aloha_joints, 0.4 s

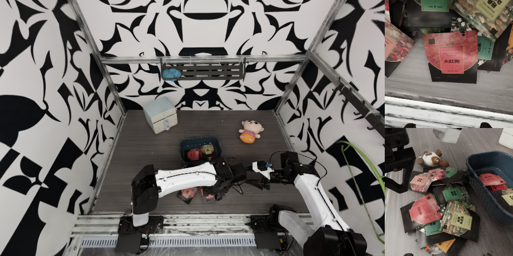R joints -10 54 37 -65 -66 -85, 165 -177 182, 21 88 -42, 98 -21 6, 50. L joints -73 106 93 -76 -7 -82, 118 -19 139, 11 5 -99, 16 -99 -3, 48. Camera -124 71 883, 63 -1 -78, -1 -100 0
[-1.278, 1.851, 1.619, -1.331, -0.117, -1.426, 0.55, -0.176, 0.948, 0.652, -1.127, -1.146, -1.480, 0.57]

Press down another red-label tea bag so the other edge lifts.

[-1.158, 1.756, 1.464, -1.173, 0.039, -0.748, 0.00, 0.824, 0.224, 0.388, -0.757, -0.271, -0.750, 0.47]
